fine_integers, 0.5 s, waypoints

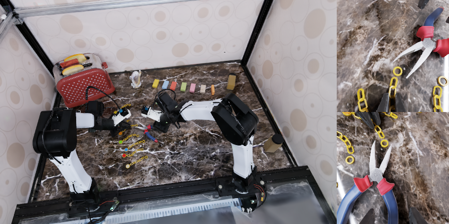R 319 28 37, 25 50 -83, 92 -40 4, 42. L 344 171 13, 23 -73 -65, -95 -30 0, 8. Camera -178 -2 859, 57 -4 -82, -11 -99 -2
31867,2783,3738,-22939,-15196,-7329,4170,34381,17070,1333,19945,-14606,9236,794

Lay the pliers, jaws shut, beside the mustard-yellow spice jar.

31660,2046,1690,-23247,-15199,-6459,4138,34394,17057,1332,19922,-14606,9260,404
